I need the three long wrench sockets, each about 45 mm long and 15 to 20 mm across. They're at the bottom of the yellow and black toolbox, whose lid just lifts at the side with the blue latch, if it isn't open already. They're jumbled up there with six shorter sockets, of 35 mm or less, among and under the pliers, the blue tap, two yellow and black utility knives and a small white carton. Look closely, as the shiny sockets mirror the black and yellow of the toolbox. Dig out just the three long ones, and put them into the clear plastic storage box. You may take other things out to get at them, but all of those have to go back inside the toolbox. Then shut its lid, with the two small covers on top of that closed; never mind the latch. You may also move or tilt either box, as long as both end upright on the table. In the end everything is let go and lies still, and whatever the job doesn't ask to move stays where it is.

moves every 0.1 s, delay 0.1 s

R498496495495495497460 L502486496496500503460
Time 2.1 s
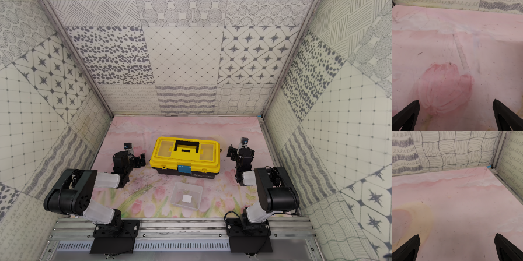C550 R564698381518533593598504479092 L408707373502551586600497500093

R495492490489490494460 L504473492492500506460
R493488487487487493467 L506460486491500509460
R493488488487486492488 L507459480490501511460
R493497487485486492494 L504473469485500513461
R494507488486490494500 L499494471484499511480
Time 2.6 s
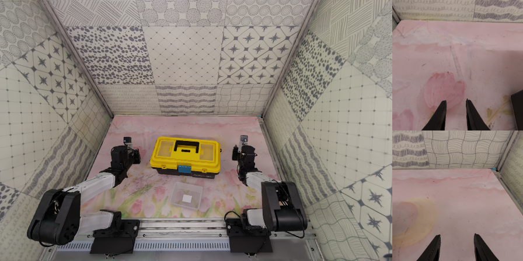C550 R563692378511539591599496490042 L411692371500553585600502498018

R495505487487490495500 L499496467485500512500
R495499487488489494500 L500492464486500513500
R495492488488488494500 L504480461488502513500
R495490492492490495500 L500478472493501511500
R495493489491489495500 L499482469493501512500
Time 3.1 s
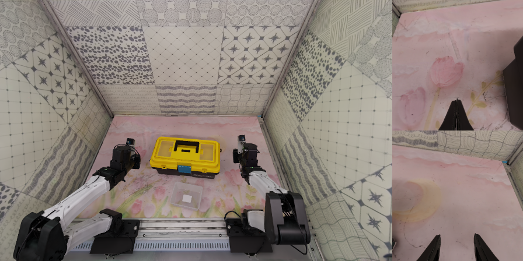C550 R561691374503552585599487504042 L415684359496563577599514493002

R495497486489489494500 L501488464492502515500
R495493485488487493500 L506484458493504516500
R496491490492490495500 L500484471496501512500
R496491486491488495500 L501487472498501514500
R495493482488486494500 L507491471499503517500
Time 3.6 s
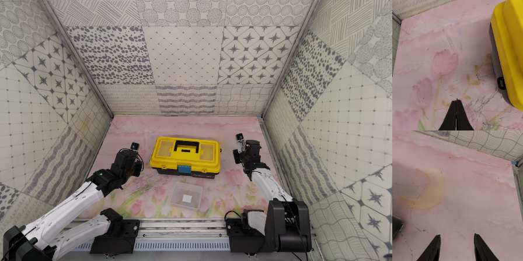C550 R560689371498561579597482516042 L420680348494567574595527483002

R495492484489487495500 L510491474500504515500
R494488481489485494500 L510489476504504516500
R494490476487483493500 L510490477506504517500
R495492479489486494500 L508492482506503515500
R495492477489484494500 L509493484507503515500
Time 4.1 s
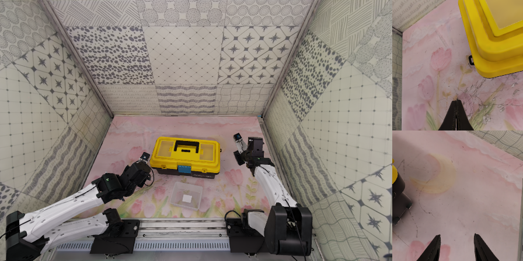C550 R558686367492571570591477534042 L430679336494566575585543468002

R494493473487481494500 L509493485509504517500
R495490470485479493500 L520493483510509518500
R494488469485477493500 L522492486511511518500
R493492466484476493500 L524489491512511517500
R494498463482475493500 L527488494513512517500
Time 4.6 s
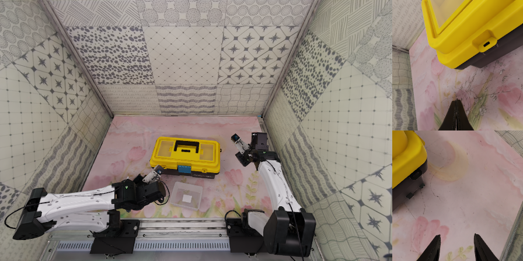C550 R557681361486580559579473555042 L441681328493561579566562458002

R494499462481475493500 L532487495512514517500
R495498462481475494500 L535488496512515517500
R495496462482475494500 L539489497511516517500
R496496461483475494500 L543491497511517517500
R496498468486481496500 L531490499509512513500
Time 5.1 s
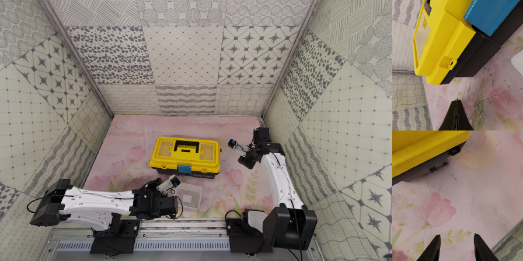C550 R556679352482590539558477579042 L455682325499553585542577453002

R497497469486482497500 L532492500509512513500
R498496468485481496500 L535494500509513515500
R498495473488485497500 L531495500509511513500
R499494470487484496500 L534500502509512514500
R500495469487483496500 L534500504509511514500
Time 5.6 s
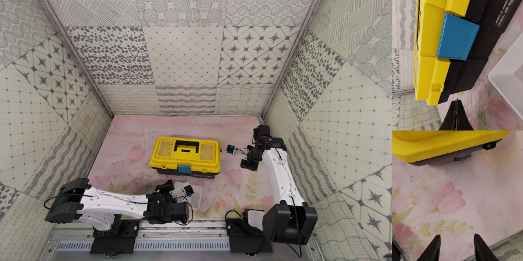C550 R555677346481595525539483591042 L467684323505548587520585452002

R500494471487484496500 L533501505508510513500
R500495473488486497500 L529502507507508511500
R500496475489488497500 L523501509507506509500
R500496477489490498500 L519501511506505507500
R499496479490491498500 L515501511506503506500
